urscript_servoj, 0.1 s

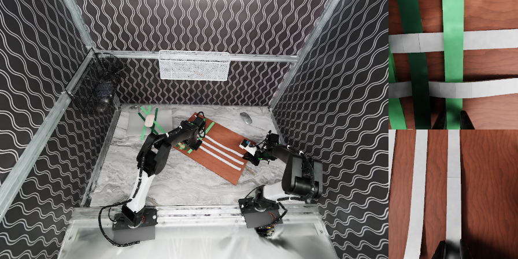R joints -21 80 35 -30 -33 -67, 258 -307 35, 38 43 -82, 76 -65 1, 14. L joints -42 128 100 -50 0 1, 357 -8 28, 15 -13 -98, -67 -74 -1, 14. Camera -142 83 885, 59 -11 -80, -12 -99 4
servoj([-0.3665, 1.3987, 0.6056, -0.5311, -0.5677, -1.1708]) # right
rq_move(217) # right
servoj([-0.7296, 2.2257, 1.7441, -0.8804, -0.0023, 0.0163]) # left
rq_move(216) # left

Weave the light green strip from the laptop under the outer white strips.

servoj([-0.3735, 1.4150, 0.5878, -0.5292, -0.5785, -1.1739]) # right
rq_move(231) # right
servoj([-0.7280, 2.2251, 1.7410, -0.8881, -0.0003, 0.0019]) # left
rq_move(236) # left
